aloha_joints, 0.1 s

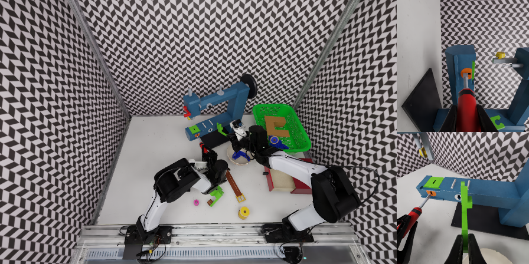R joints 25 88 52 12 -13 -5, 406 -80 191, 71 56 -42, 62 -79 0, 9. L joints -56 122 54 64 -78 -93, 369 51 137, 93 38 -3, 4 -1 100, 21. Camera -120 72 884, 63 1 -78, -1 -100 -2
[-0.981, 2.129, 0.943, 1.109, -1.361, -1.620, 0.24, 0.429, 1.542, 0.908, 0.209, -0.222, -0.095, 0.10]

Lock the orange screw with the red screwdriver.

[-0.977, 2.116, 0.941, 1.100, -1.341, -1.635, 0.00, 0.429, 1.542, 0.908, 0.209, -0.222, -0.095, 0.00]
